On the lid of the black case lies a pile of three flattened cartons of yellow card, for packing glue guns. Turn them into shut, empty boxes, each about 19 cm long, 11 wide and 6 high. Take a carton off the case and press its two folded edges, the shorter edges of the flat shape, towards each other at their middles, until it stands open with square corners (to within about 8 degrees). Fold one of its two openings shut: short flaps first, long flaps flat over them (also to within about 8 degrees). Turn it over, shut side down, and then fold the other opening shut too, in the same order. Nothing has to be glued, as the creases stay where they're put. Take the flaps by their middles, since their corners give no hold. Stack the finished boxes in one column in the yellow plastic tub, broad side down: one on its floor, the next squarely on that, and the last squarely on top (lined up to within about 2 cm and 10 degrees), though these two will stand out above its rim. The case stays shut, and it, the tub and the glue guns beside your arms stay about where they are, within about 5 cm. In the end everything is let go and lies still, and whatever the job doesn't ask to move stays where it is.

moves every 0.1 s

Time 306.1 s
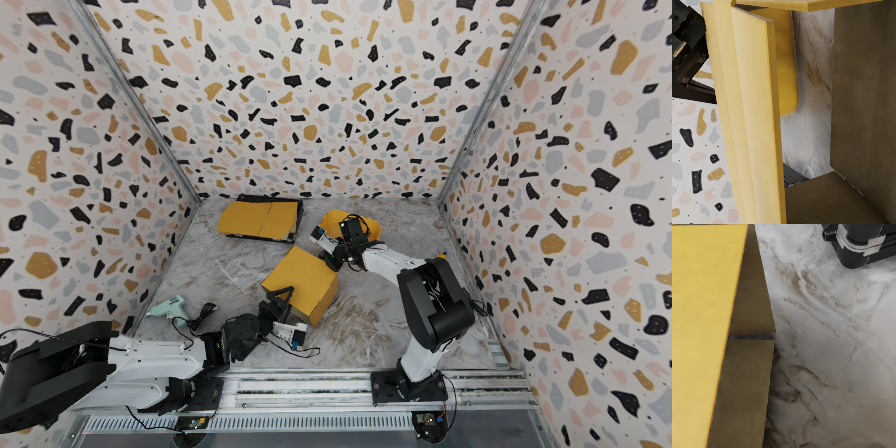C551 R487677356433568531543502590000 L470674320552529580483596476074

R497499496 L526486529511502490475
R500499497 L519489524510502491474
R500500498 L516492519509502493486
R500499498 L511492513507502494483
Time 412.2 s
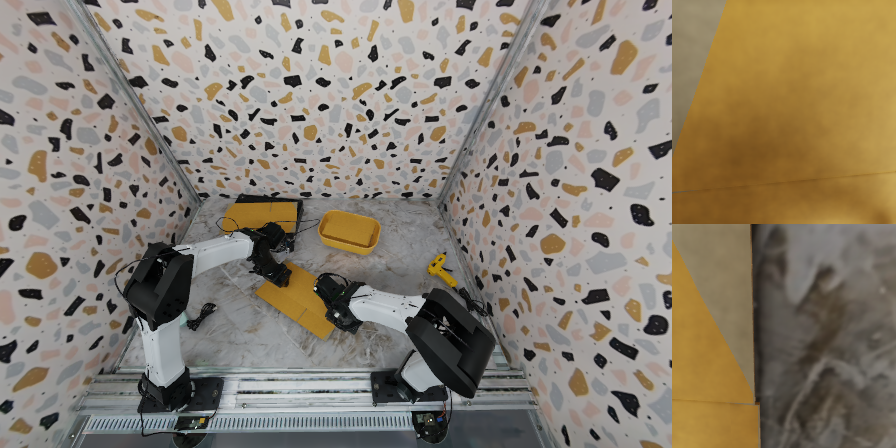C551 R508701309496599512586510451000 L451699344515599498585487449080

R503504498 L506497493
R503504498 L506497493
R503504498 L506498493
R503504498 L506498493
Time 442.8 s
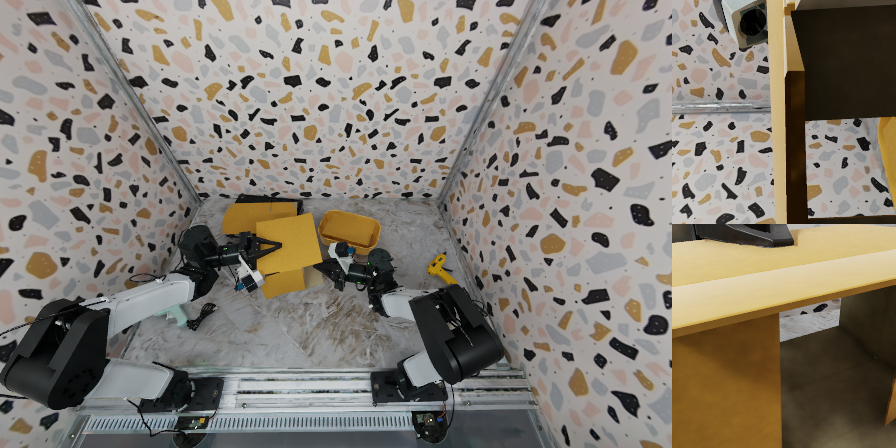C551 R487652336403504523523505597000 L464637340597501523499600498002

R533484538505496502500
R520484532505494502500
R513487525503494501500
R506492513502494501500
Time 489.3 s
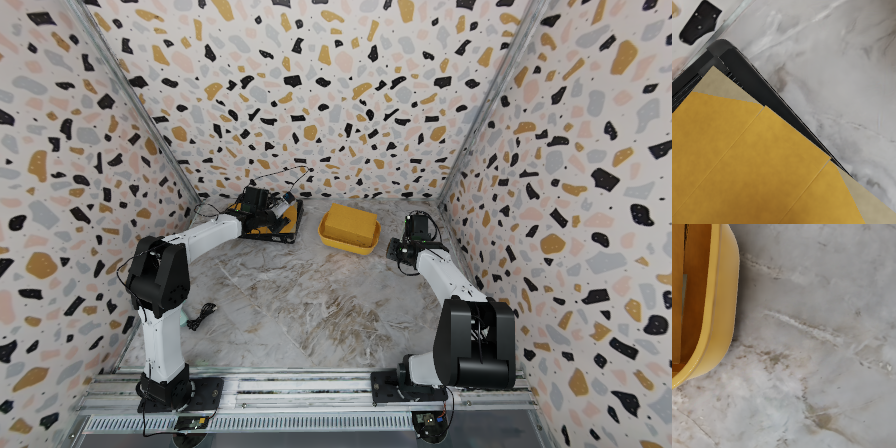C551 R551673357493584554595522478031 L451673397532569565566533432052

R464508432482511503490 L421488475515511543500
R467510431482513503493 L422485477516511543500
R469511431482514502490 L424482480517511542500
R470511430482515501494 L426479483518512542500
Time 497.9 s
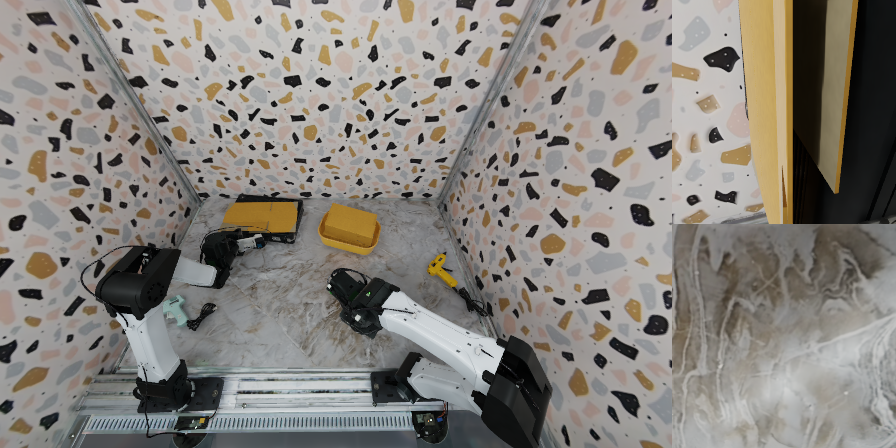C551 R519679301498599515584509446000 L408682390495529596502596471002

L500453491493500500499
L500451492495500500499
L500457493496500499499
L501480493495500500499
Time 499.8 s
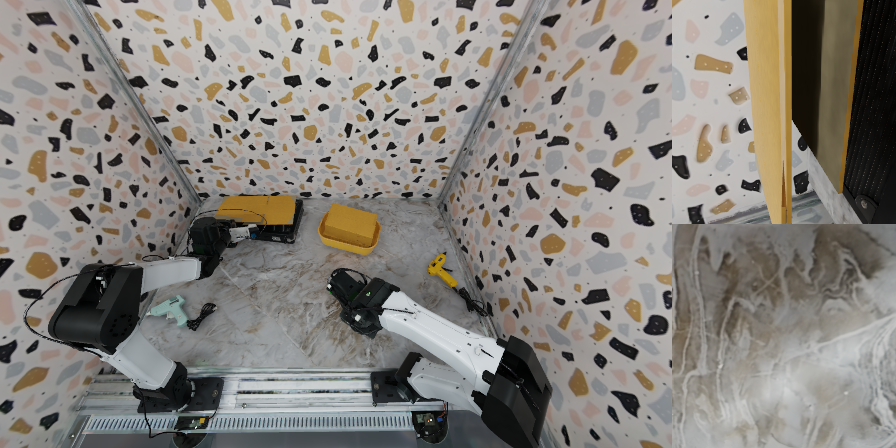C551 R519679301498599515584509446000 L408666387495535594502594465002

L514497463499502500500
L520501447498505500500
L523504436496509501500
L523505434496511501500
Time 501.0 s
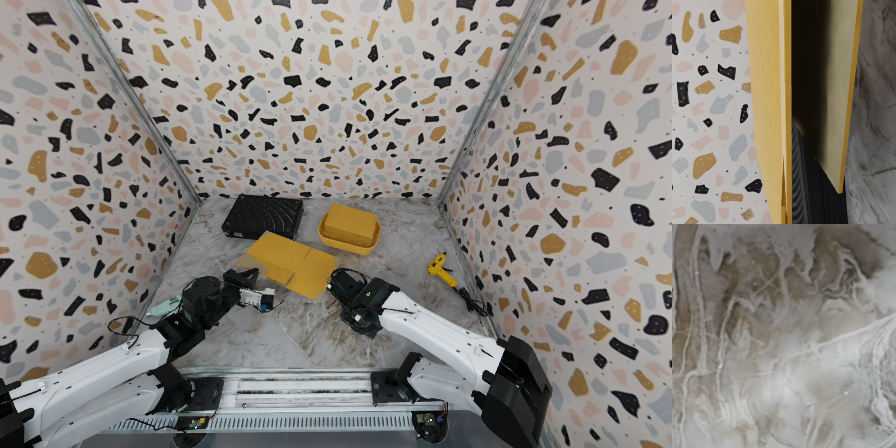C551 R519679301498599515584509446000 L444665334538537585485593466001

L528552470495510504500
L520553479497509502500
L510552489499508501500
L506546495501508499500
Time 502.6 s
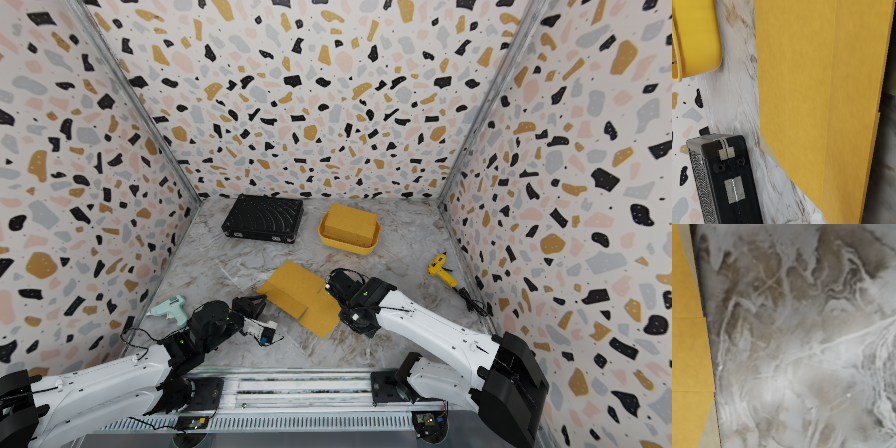C551 R518681302499599514584508447000 L446682319548551572477586455027

R491506507 L472514487466478505511
R490506507 L474505497462471502508
R490507507 L479508507459466500513
R489506508 L482516512458463500509
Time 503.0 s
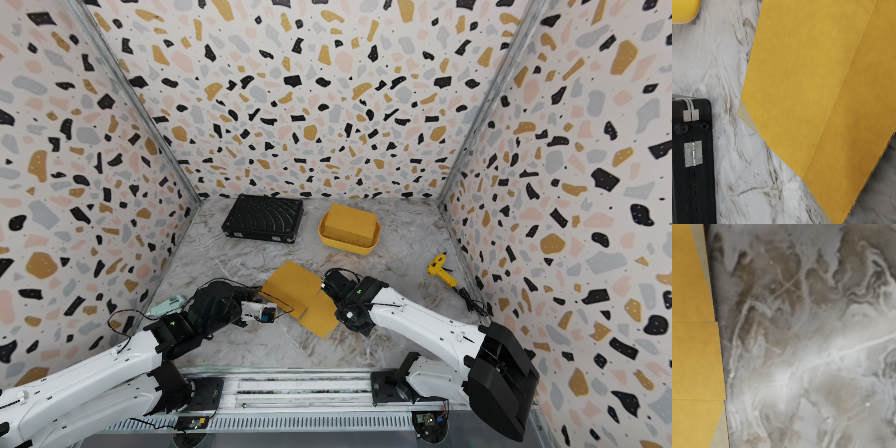C551 R516683304499599514585508447000 L445675323536567565497570429043

R489506508 L489527514457463499513
R489506508 L494531515458462498508
R489507508 L497528515459461496512
R489507508 L502524516460461495509
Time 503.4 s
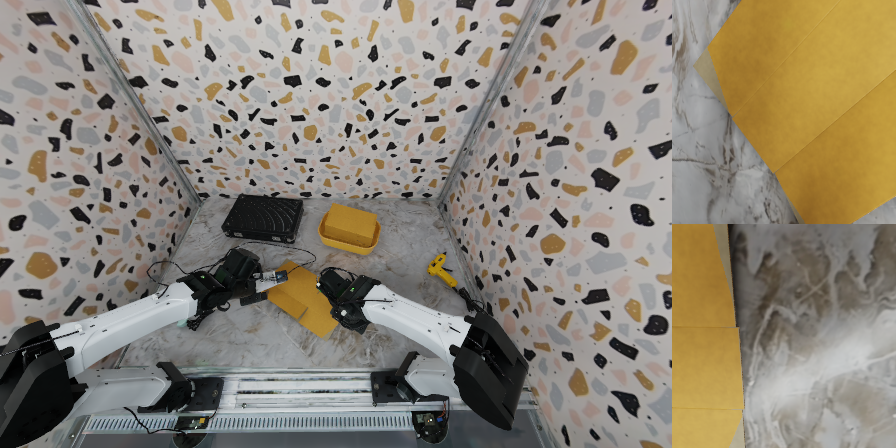C551 R513685305499599514585508448000 L446678333520586546531539414059

R490506507 L504524515460462494513
R491505507 L505525512459462494509
R494502505502502501500 L504526508459463494512
R496501504 L504526505458464495508
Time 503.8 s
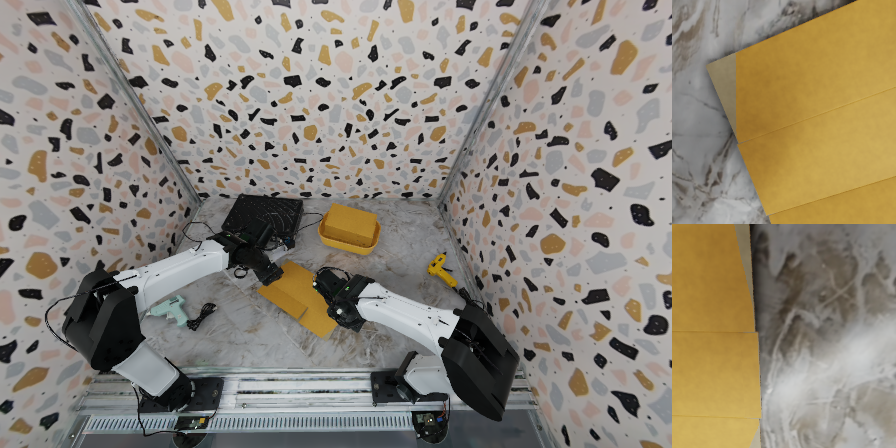C551 R510687307499599514585509448000 L451679344518594528562512422073

R498500502 L501524498463470496507
L499523491467476498500
L494521481475486500500
L494519480481493502500
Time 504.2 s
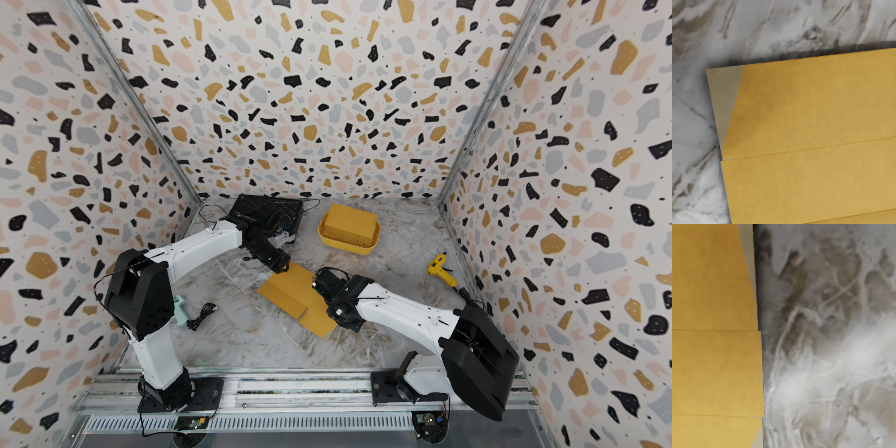C551 R510687307498599515585509448000 L453681350521597510580488442079

L492518480486497503500
L492518484488499504500
L493518486490500504500
L493518487490500504500
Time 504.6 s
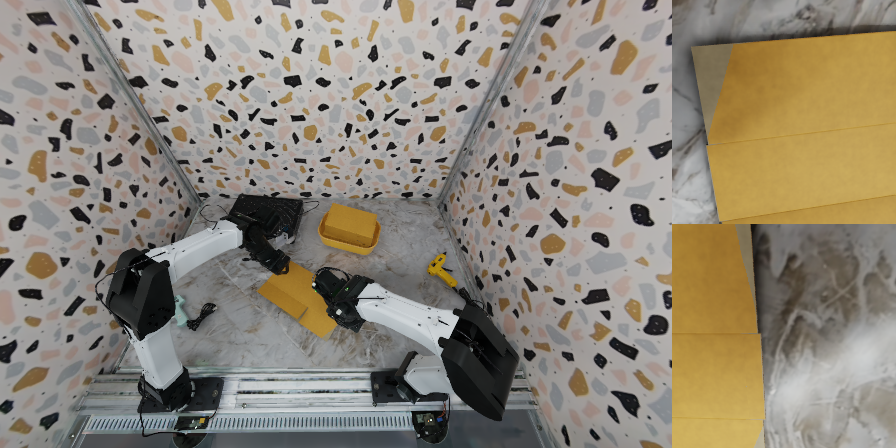C551 R510687307499599515584509447000 L453682347521598505582485444079

L493516489492500503500
L495510493495500502500
L496504496
L498502497
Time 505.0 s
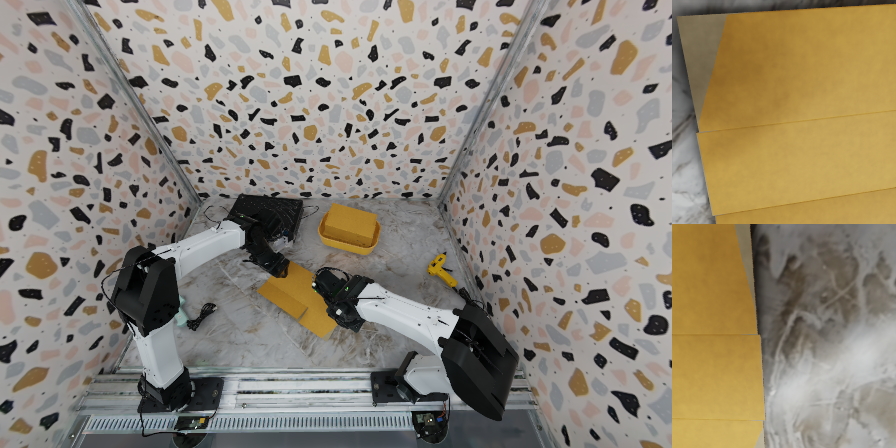C551 R510687307499599515584509447000 L452685346519598500582484445079

L499502498
L499502498
L499502498
L499501498
L500500500
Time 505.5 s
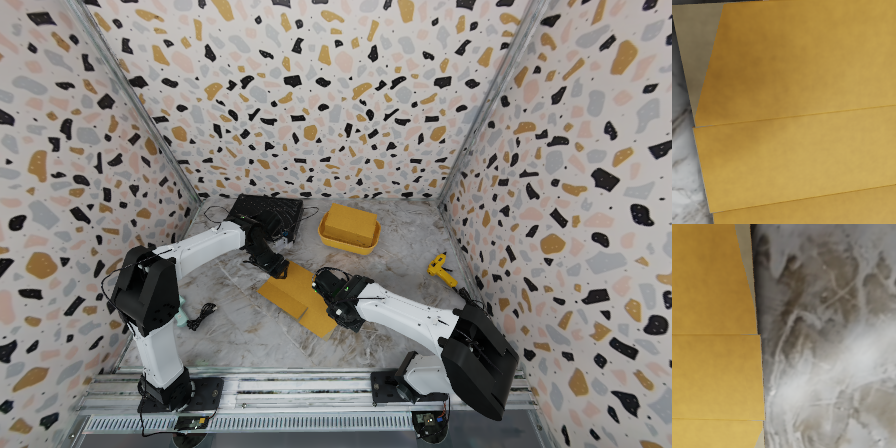C551 R510687307499599515584509447000 L452686345519598499582484446079

hold
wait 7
R500507502499499501500 L500507501500500500500
R500515503 L499514501499499501500
R500527505497498502500 L497527501
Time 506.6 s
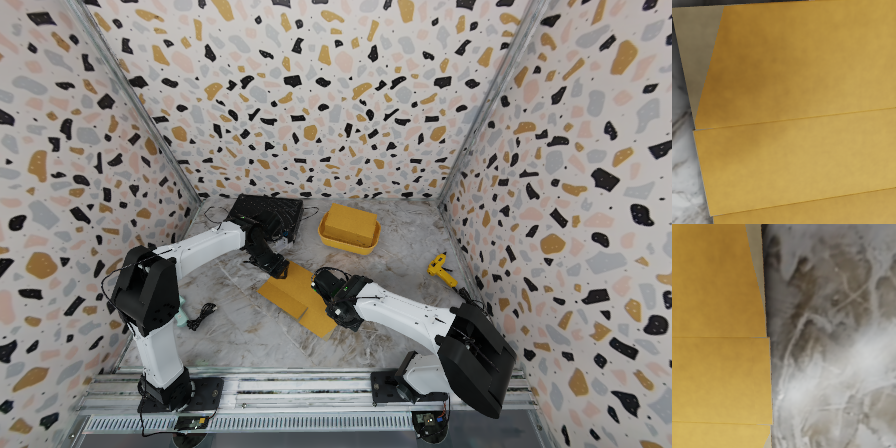C551 R509688308498599516584510447000 L452686345519598499582484445079

R502537505496497502500 L495538501497498502500
R502535503496497502500 L495538501497498502500
R498528502497497503500 L497532503
R496519501499498504500 L500521504
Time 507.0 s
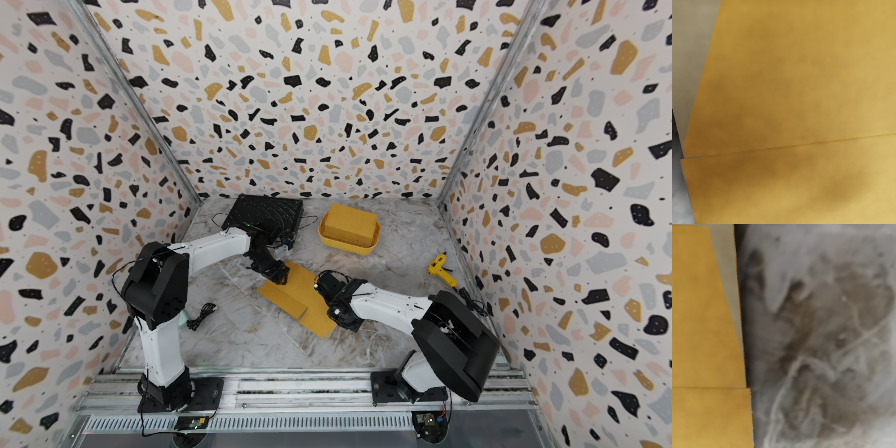C551 R510698309499599512585507448000 L450696344517598495583483447079

R497515500499499503500 L501515504
R500511498 L500512503
R502508497 L499510501
R503506495 L498509499
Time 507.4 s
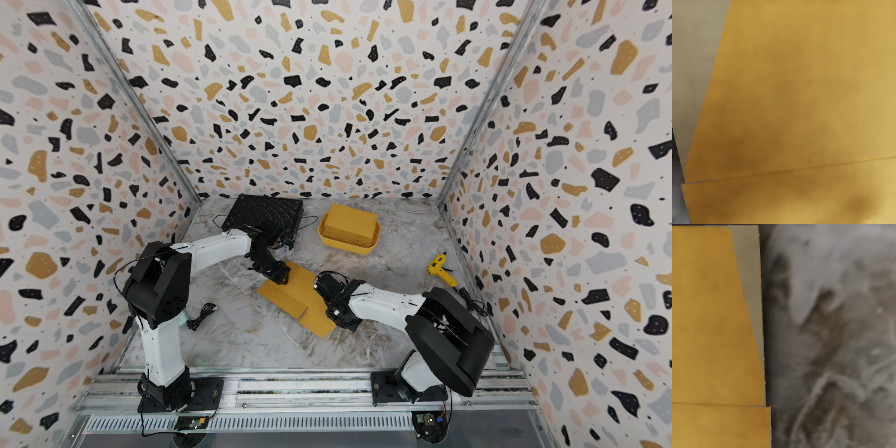C551 R509700311497599514585510449000 L451698345518598498583483447079

R504505495 L498508499
R504506494 L498508498
R505505494 L498508498
R504504494 L498507498
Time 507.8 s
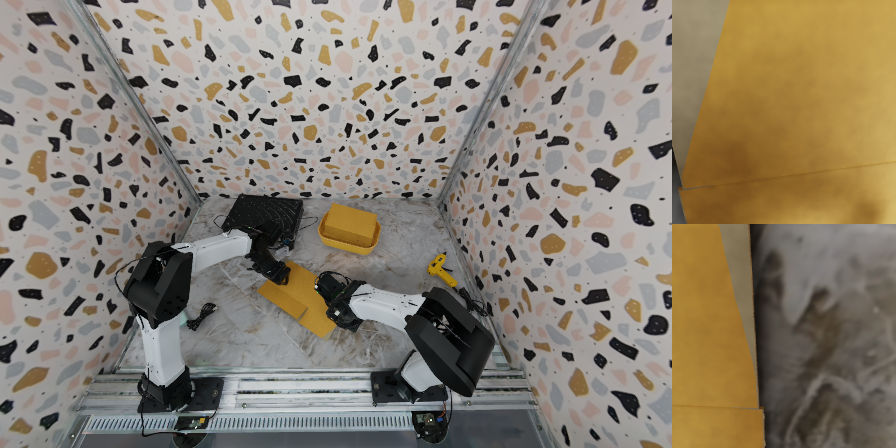C551 R509701310496599513585510449000 L451699345518598497583483447079

R503503496 L498505499
R503503496 L498503500
R503503496 L498503500
R502503496 L499503500
R502503496 L499503500
R503503496 L499503500
R503503496 L499503500
R503503496 L499503499
R503503496 L499503500
R503503496 L499503499
R503503496 L499503499
R503503496 L499499499
R503503496 L499496499
R502503496 L499495499
R503503496 L499495499
R501503497 L501496498
R500503498 L502498497
R497503500 L506498494
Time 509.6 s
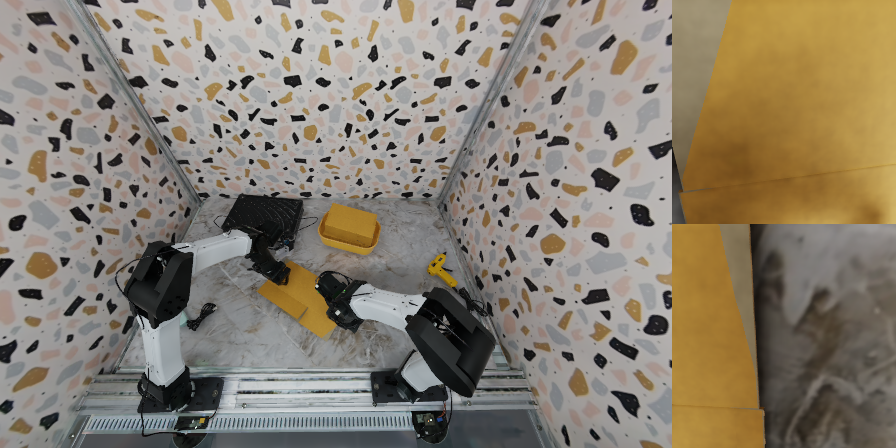C551 R509701310495599513585510449000 L451699345518598497583483447079

R495503501 L509499492
R494503502 L511499491
R493503503 L512499490
R495503502 L511499490
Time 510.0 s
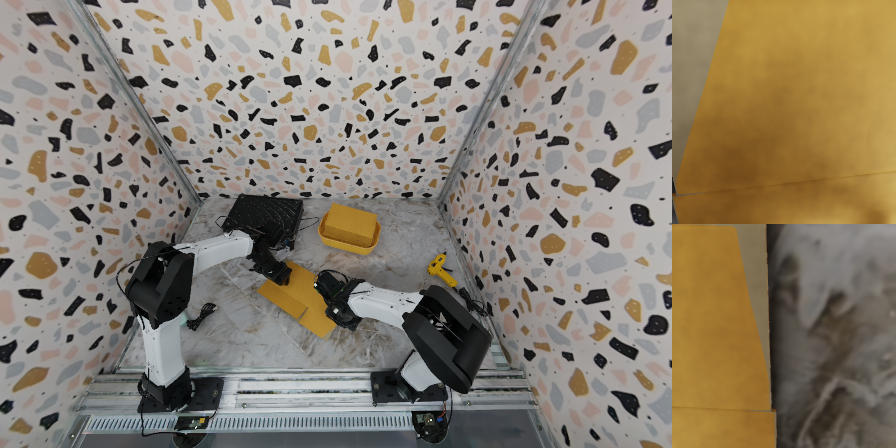C551 R508701311496599512585510449000 L451699345516599498584485448079

R496503501 L509498490
R497503501 L508498491
R497503501 L508498491
R497503501 L508498491
R497503501 L507498491
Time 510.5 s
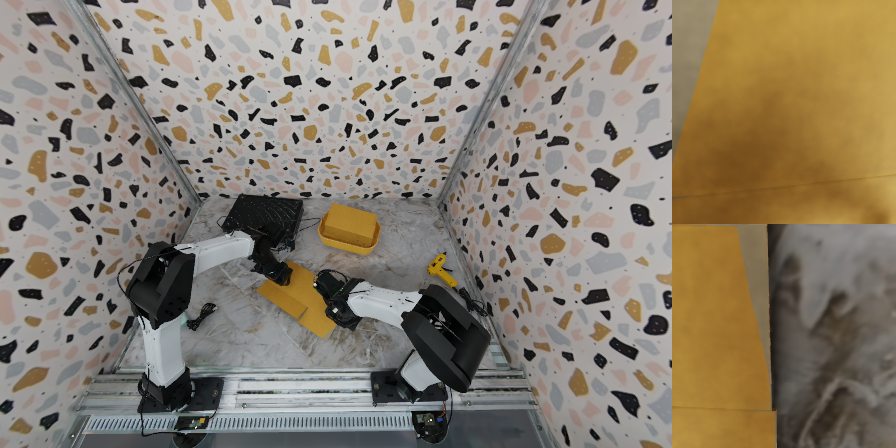C551 R508701311496599512585509449000 L452699345516599499585486449080

R497503501 L507498491
R497503501 L507498491498501499500
R497503501 L506498491498501498500
R497503501 L506498492497501498500
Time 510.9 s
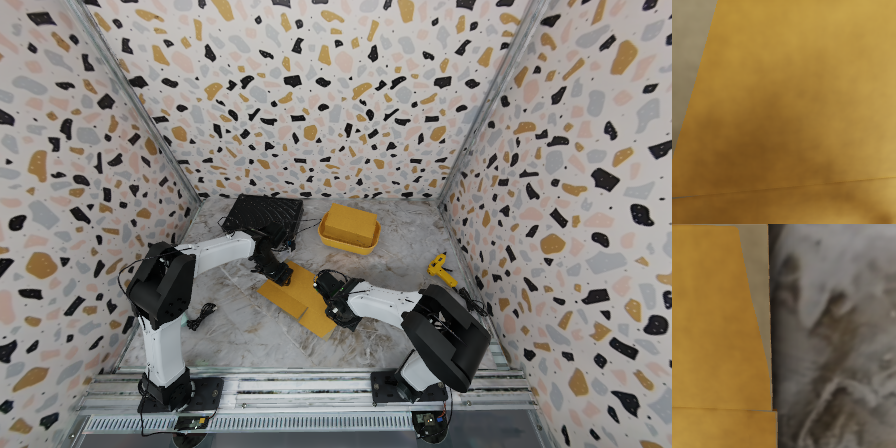C551 R508701311496599512585509449000 L452700345515599500585487449080

R496503501 L506498493497501498500
R496503501 L506497493497501497500
R496503501 L506497493497501497500
R496503501 L506497493497501497500
R496503501 L506498494497501497500
R496503501 L506497494497501497500
R496503501 L506497494497501497500
R496503501 L506498494497501497500
R496503501 L506497494498501497500
R496503501 L506498494497501497500
R495503502500500501500 L506498493497502497500
R495503503 L507497493497502496500
R494503504501500502500 L508497492496502495500
R492503504502500503500 L508497491495503495500
R492503504502500503500 L509497490495503494500
R491503505502500503500 L510497490495503494500
R491503505502500503500 L510497490495503494500
R491503505502500503500 L510497490495503494500
R491503505502500503500 L510497490495503494500
R491503505502500503500 L510497490495503494500
R491503505502500503500 L509497490495503494500
R491503505502500503500 L509497490495503494500
R491503505502500503500 L510497490495503494500
R491503505502500503500 L509497490495503494500
R491503505502500503500 L510497490495503494500
R492503505502500503500 L510497490495503494500
R491503505502500503500 L509497490495503494500
R491503505502500503500 L509497490495503494500
R492503505502500503500 L510497490495503494500
R491503505502500503500 L509495490494503493500
R491503505502500503500 L509492490493503492500
R491503505502500503500 L510488490492503490500
R491503505502500503500 L510484490492503489500
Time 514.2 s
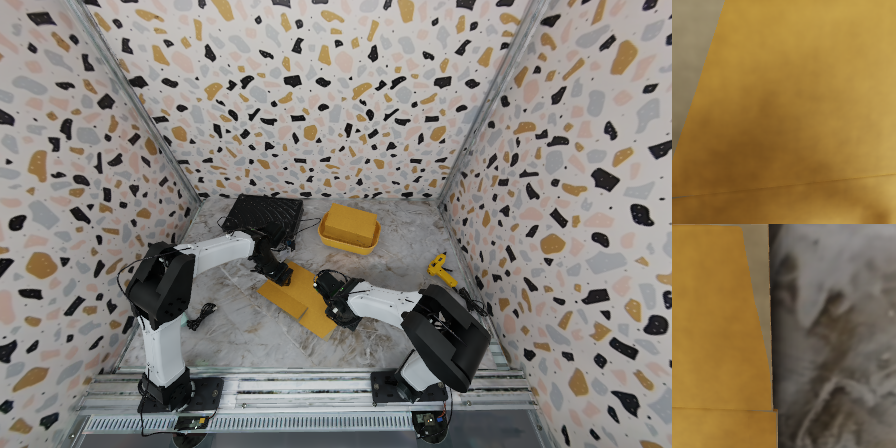C551 R508701311496599512585509449000 L452699345517599498584485449080

R492503505502500503500 L510479489491503488500
R492503505502500503500 L511474490491504487500
R493503504502500503500 L512467490490504485500
R494503504502500503500 L514462492490504483500
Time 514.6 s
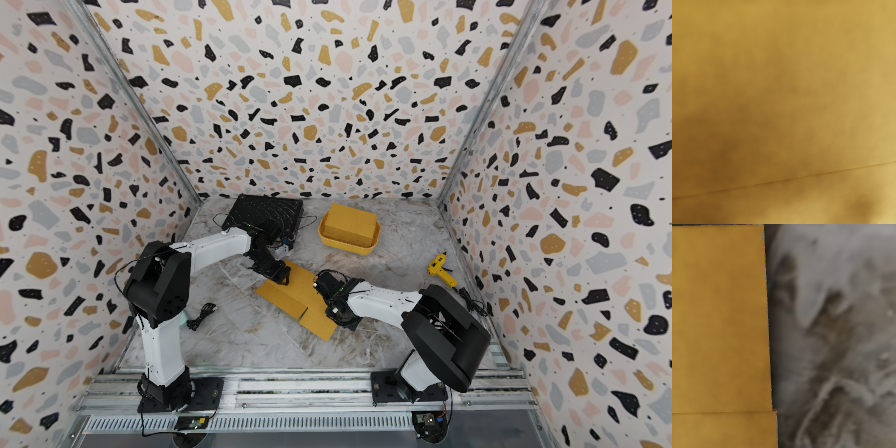C551 R508701311497599512585509449000 L452696343522597492583477450080

R495503503503500505500 L516457492491504482500
R496502501505500507500 L517453491491504482500
R497501500507499512500 L520451489494503485500
R498500500509498515500 L523450488497503488500
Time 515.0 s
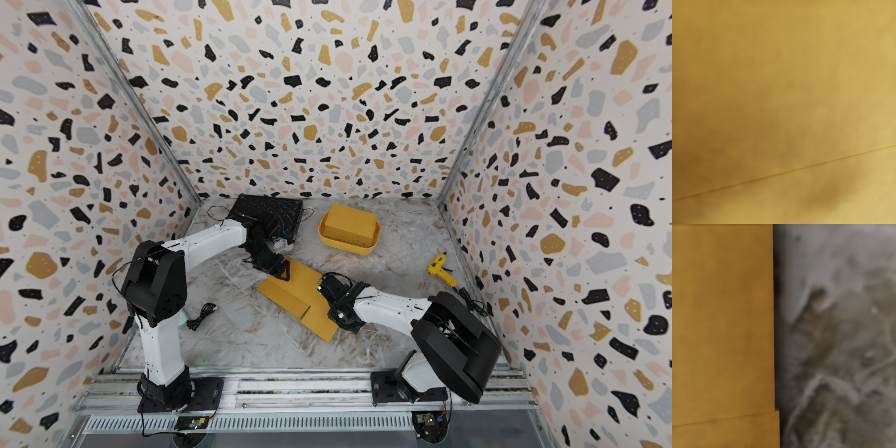C551 R509701310491598516585516450000 L455687342532593484580464452080

R495499502511498518500 L525453485500502492500
R494498503512497519500 L528454484502501494500
R493497503512497518500 L527458487503500496500
R493496503511497517500 L521463494505498498500
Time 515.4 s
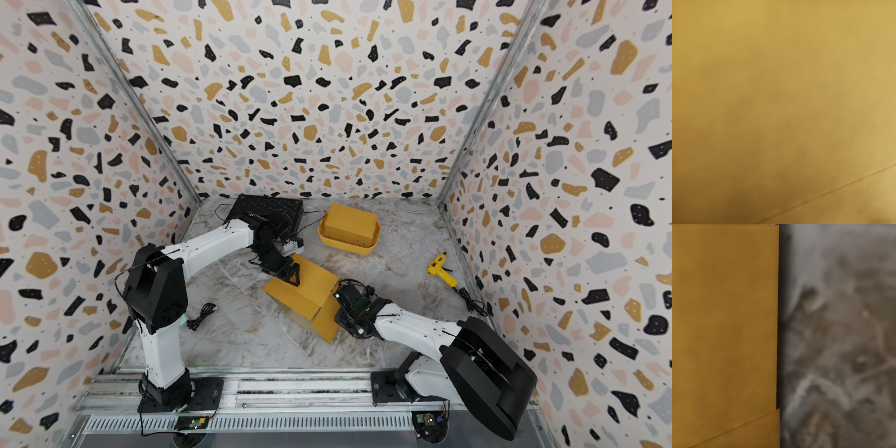C551 R510701309473593526580537453000 L466680333537590476575456450080

R493497503508497512500 L509471505507496499500
R493496503506497510500 L506474508509496500500
R494496503506498509500 L505475510510496499500
R495496502505498508500 L506475511510496499500
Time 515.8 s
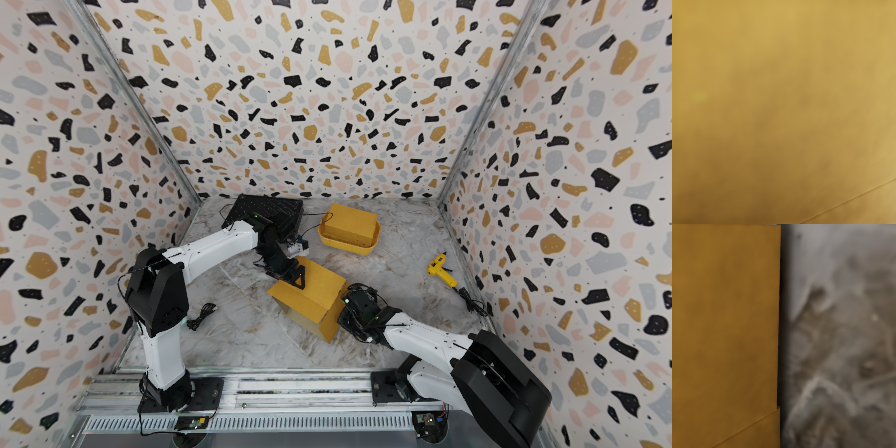C551 R509701310463588531577547456000 L470677329537589474576455453081

R495496502505498506500 L508477510511497499500
R495496502504498505500 L508479511511498499500
R495496503503499504500 L507480512511498499500
R495496503503499504500 L507482512510498499500
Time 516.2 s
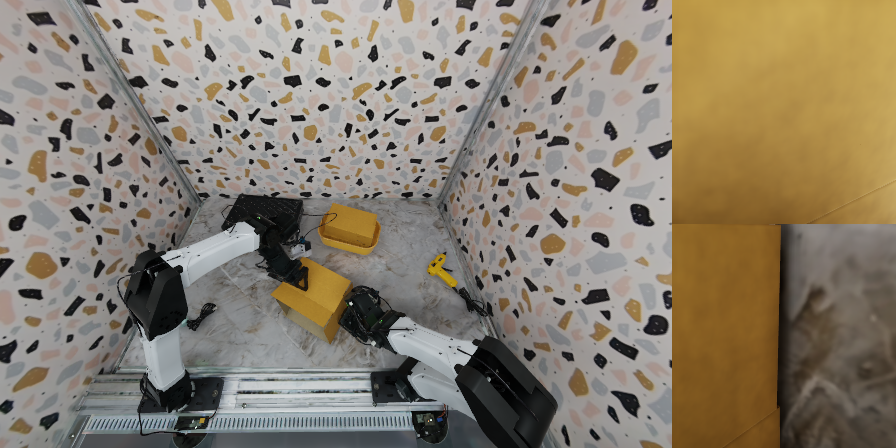C551 R509700309461586532575550458000 L472676328537590475577456453081

R495496503503499503500 L507483511510499499500
R495496503503499503500 L508483510510499499500
R495496503502499503500 L508483510510499498500
R495496503502499503500 L507484511510500498500
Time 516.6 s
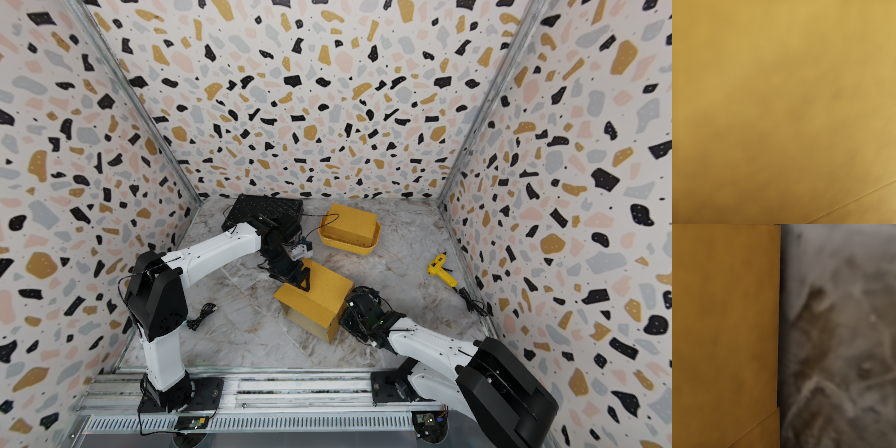C551 R509700309460586533575551458000 L474676327536590475577456454082

R495496503502499502500 L506485512510500498500
R495496503502499502500 L504485514510500498500
R495496503502499502500 L504485515510500498500
R496496504502500502500 L503485515510500498500
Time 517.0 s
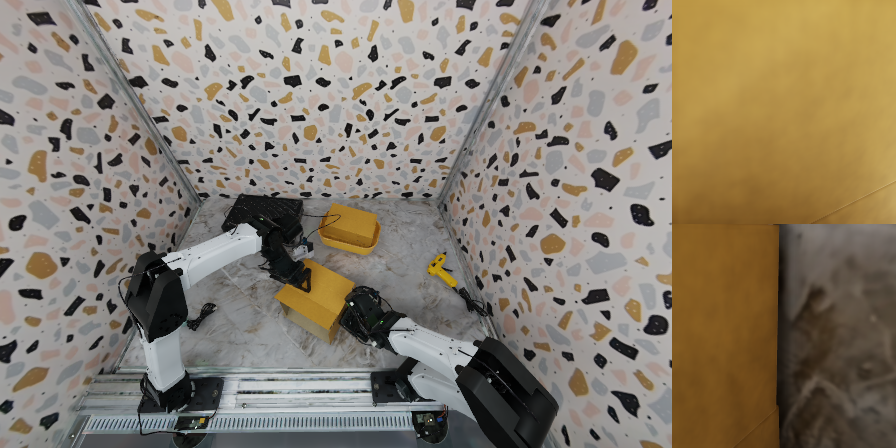C551 R509700309460586533575551458000 L474675326536590475577456454082

R496496503502500502500 L503485515510500498500
R496496503 L501487515509499498500
R497496503 L500488514508499498500
R497496504 L499490511507499499500
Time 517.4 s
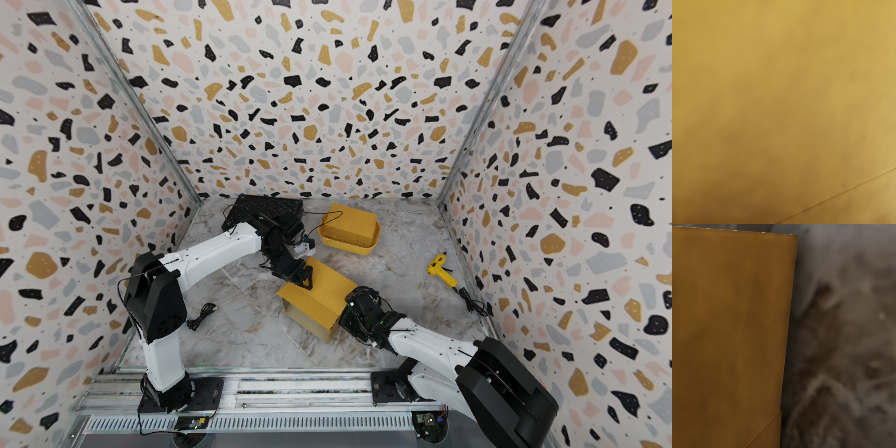C551 R509700310459585533575552459000 L476673328537590480576457451081

R498497503 L497494509505499500500
R498497503 L497498506503499500500
R499498502 L496502504
L497503503
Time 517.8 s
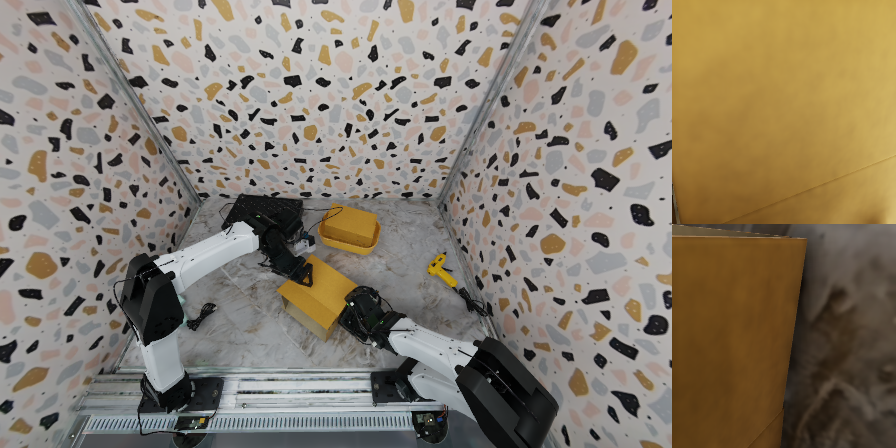C551 R508700310458584534574553459000 L476671329538591483576459450081

L497503501
L497503500
L498502500
L498502499
L498502499
L498502499
L498502499
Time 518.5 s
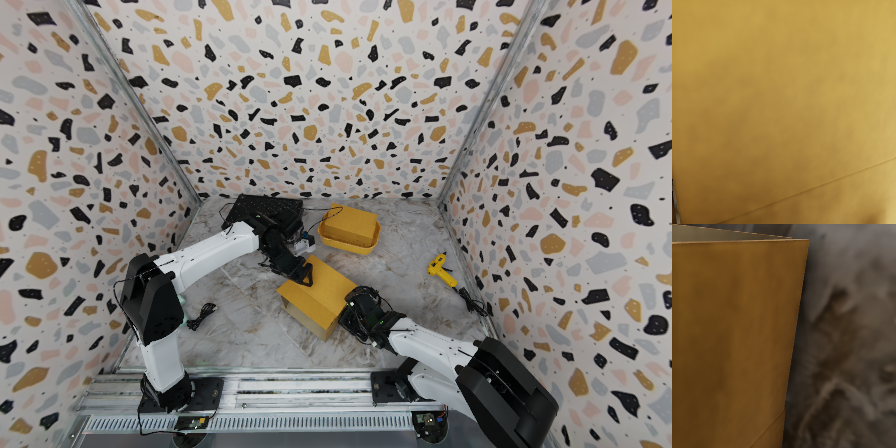C551 R508700310458584534574554459000 L476671330538591483576459450081

L498502499
L499502499
hold
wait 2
R506494495 L497498502
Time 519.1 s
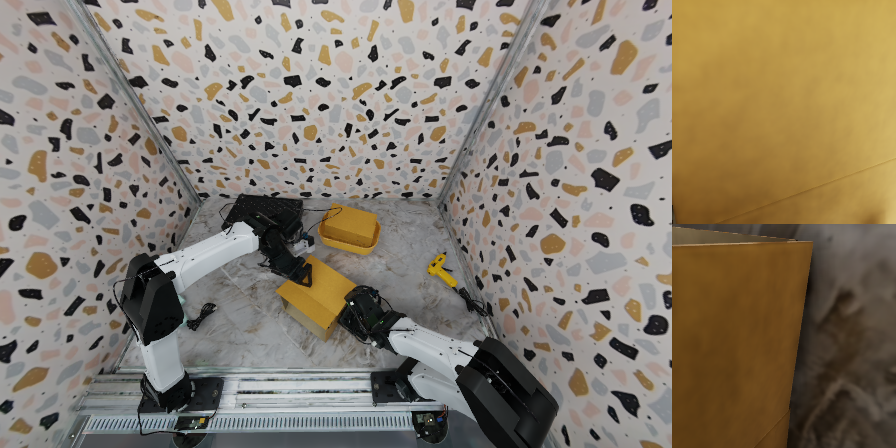C551 R508699310458584534574553459000 L475672330538591483576459450081

R511488491 L494496504
R518477487 L489492506502501501500
R523472484 L485487506504503501500
R523467483498498498500 L484482501512508503500
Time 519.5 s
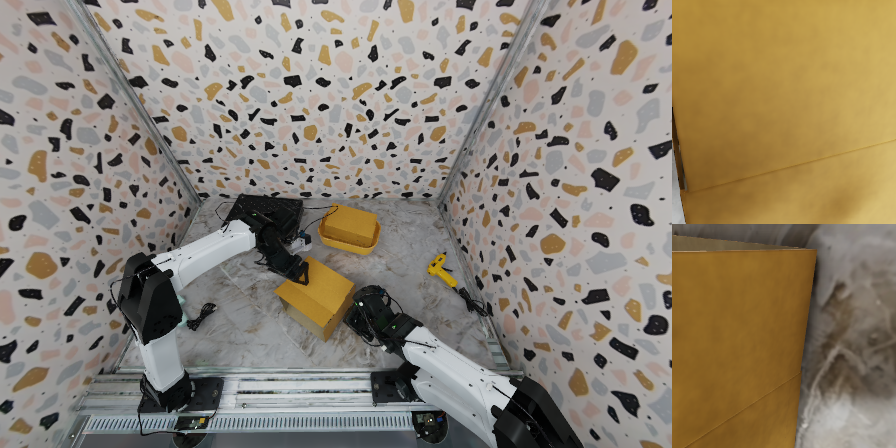C551 R511692309456582538572557460000 L473672331537591484576460449081

R521466481496496497500 L484478497520513504500
R515461484498490494500 L486478488529519505500
R512456486502485492500 L488483483535523507500
R508456491507478490500 L495489481537524508500
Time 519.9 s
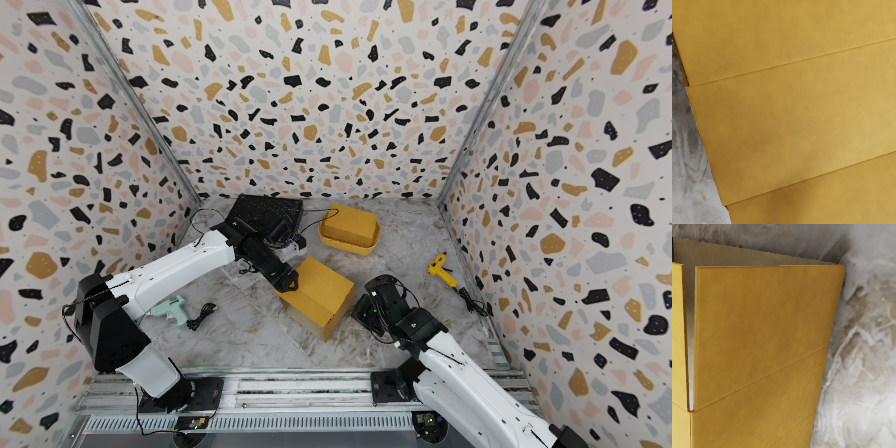C551 R516673309456580540575557467000 L466664325531595503566480427081

R507459496511473489500 L498491487538523507500
R504470506513471488500 L500494493538521506500
R500477515515470489500 L501494496537519505500
R495490529517467489500 L503492494538520505500
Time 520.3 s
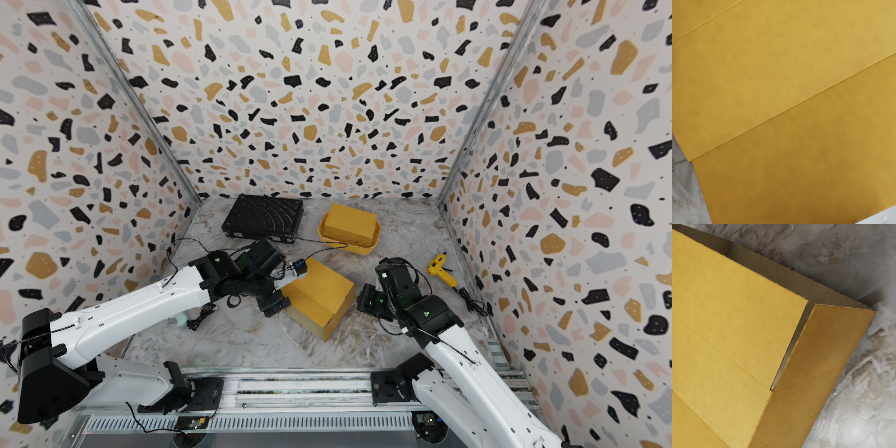C551 R518662313455579542585552492000 L464664316528592527545512412081

R491496541519465489500 L505490493541521505500
R487497553524462490500 L506489490543522505500
R484492561528459492500 L507488489545522504500
R483489564531459494500 L509488491545522503500
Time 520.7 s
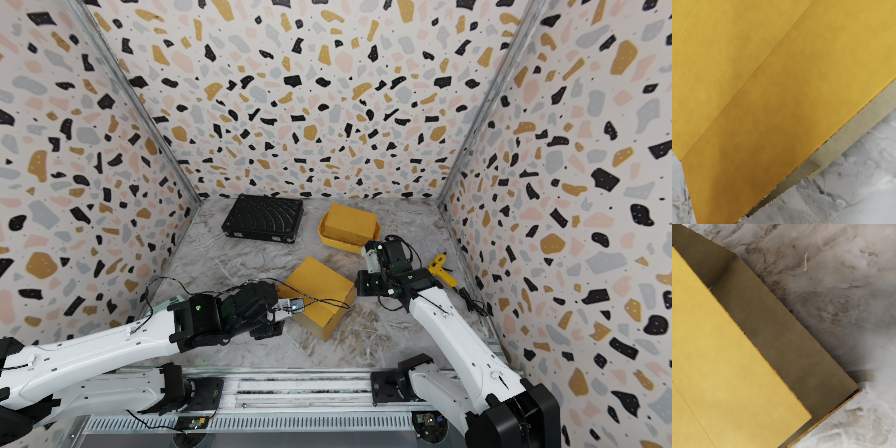C551 R517665325454581536589542520000 L464664308532582548521543412081

R482487566533458494500 L512489492546521503500
R479494557532460495500 L516492496544519502500
R478501550530462495500 L519493499541518501500
R476515535529464495500 L521495503540517499500
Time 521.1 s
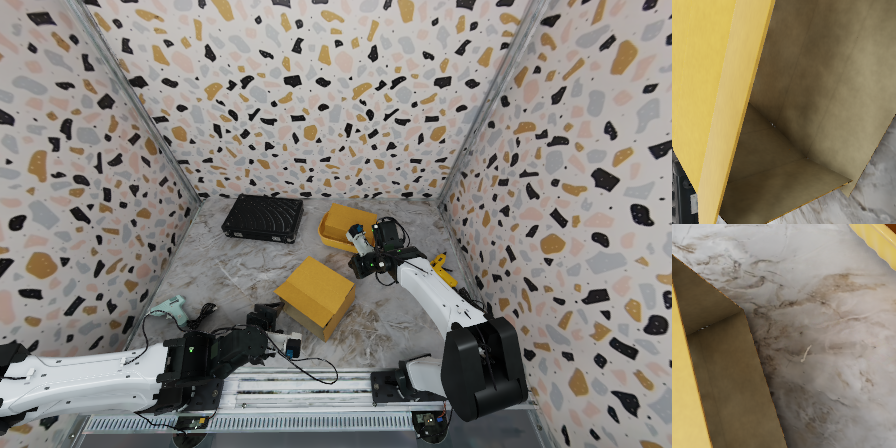C551 R512668344446576536575525561000 L465670302543560567490577437081

R475523528528465495500 L525494504540518498500
R477524518525469496500 L525491505535516496500
R480525510521474497500 L526485504530514494500
R484514503515481500500 L522477504521509491500
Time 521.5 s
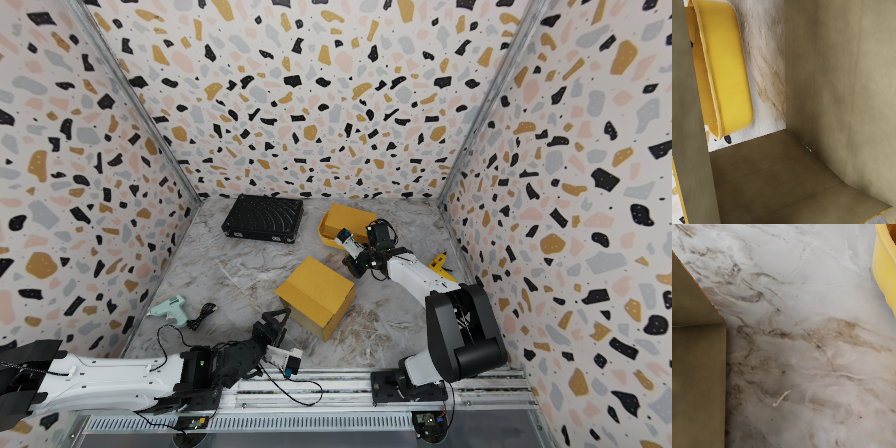C551 R508676350442573536560508580000 L467675302552544573476590463081

R487505501510487502500 L518474503513505490500
R491499499507491503500 L514476502508502490500
R492500497504493503500 L510483501504500493500
R493503495501494503500 L507489500502500494500
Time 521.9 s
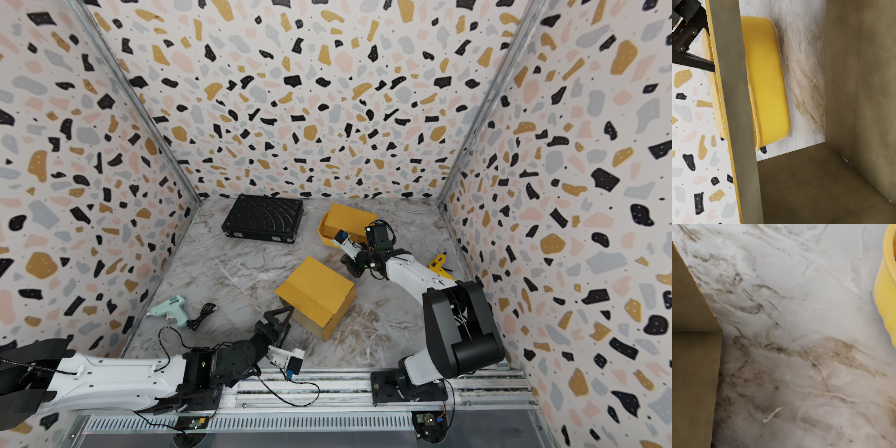C551 R506676352439570538553501585000 L471671303557534575479594474081

R494503494500495503500 L506493500501499496500
R495504494500496502500 L505494500501499496500
R497504495 L504496500
R498502498 L502496501
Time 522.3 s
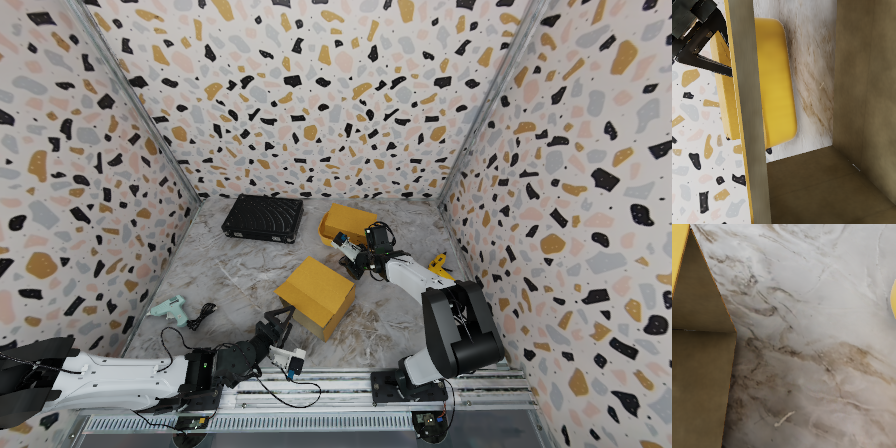C551 R504677350436568535550502587000 L472670303558531575481595475081

L501497501
L501498500
hold
hold
R498500498 L507499505501500499500
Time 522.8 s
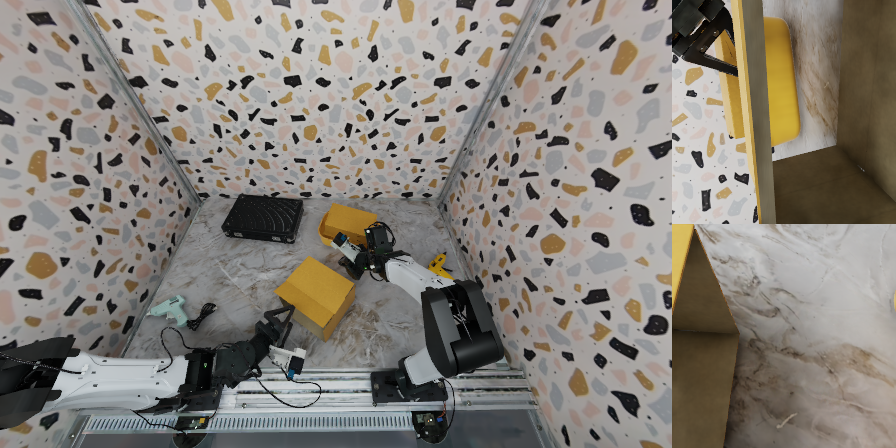C551 R504677350436568535549502587000 L472669303558530576482595475081

R495500495 L513499511502500498500
R491500490 L523498519504499496500
R490499487499501500500 L529494525506500494500
R491497488 L532492527508501492487
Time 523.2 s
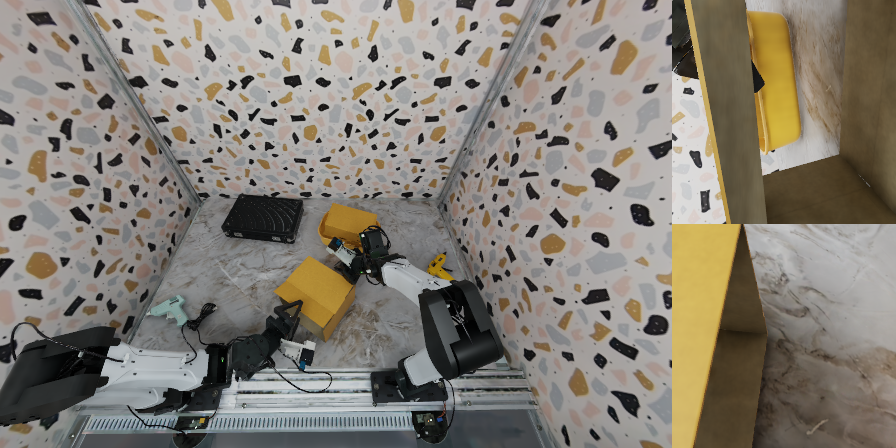C551 R500679346435569531546504589000 L477672309555529578482596477078

R493492492502503500500 L531490528509502491487
R497492497502504500500 L527491525508503491473
R501493500502504500500 L523491522507503491480
R503495502501504499500 L518491517506504493477
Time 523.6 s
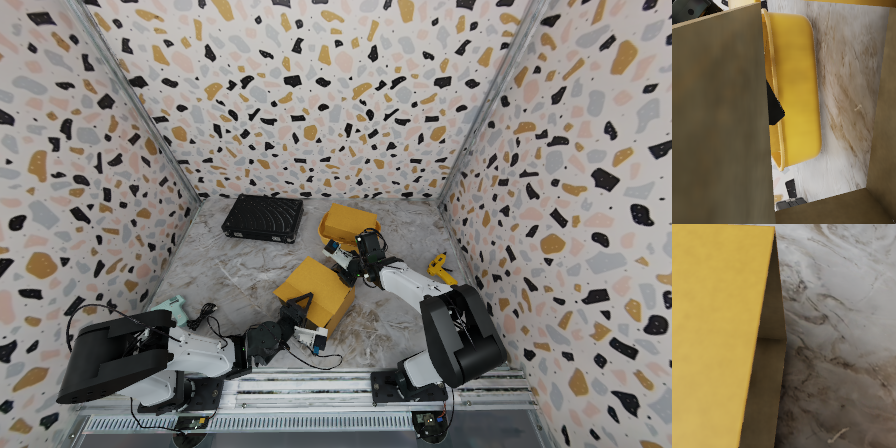C551 R498678344434569531546503589000 L484673318555522580488598482045

R504495502501504499500 L515493513505504494487
R504495502501504499500 L510494507504503496473
R503495502501503500500 L507495503503503498480
R502495501 L504495501502503500474
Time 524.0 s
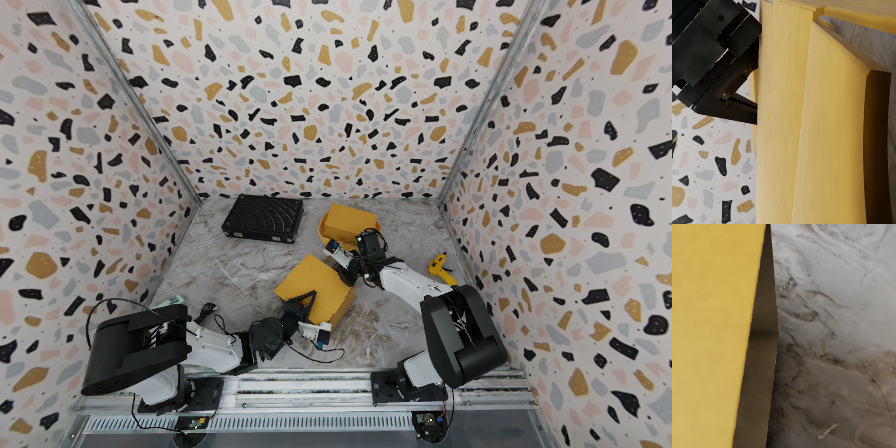C551 R499678345436569534548501588000 L487672320557516581492599486012

R500495498 L503497500501503501483
R500496499 L502496499501503501494
R501498499 L502496499
R503499502 L501496499
